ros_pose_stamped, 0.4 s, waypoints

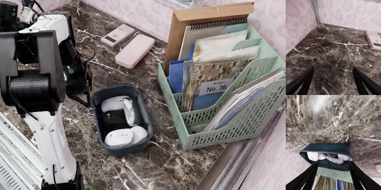R 241 -116 110, 6 -30 -95, 67 72 -19, 71. L 389 354 76, 86 17 -48, 23 -97 7, 89. Camera -39 -567 691, 51 41 -75, 64 -77 1
right_pose: {position: {x: 0.2407, y: -0.1160, z: 0.1102}, orientation: {x: 0.349, y: 0.924, z: -0.132, w: 0.080}}
right_gripper: {position: 0.0707}
left_pose: {position: {x: 0.3891, y: 0.3540, z: 0.0756}, orientation: {x: -0.853, y: -0.118, z: -0.507, w: 0.032}}
left_gripper: {position: 0.0892}

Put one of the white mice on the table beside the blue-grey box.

right_pose: {position: {x: 0.2229, y: -0.2494, z: 0.0938}, orientation: {x: 0.438, y: 0.893, z: -0.103, w: -0.023}}
right_gripper: {position: 0.0701}
left_pose: {position: {x: 0.3892, y: 0.3541, z: 0.0758}, orientation: {x: -0.853, y: -0.118, z: -0.508, w: 0.032}}
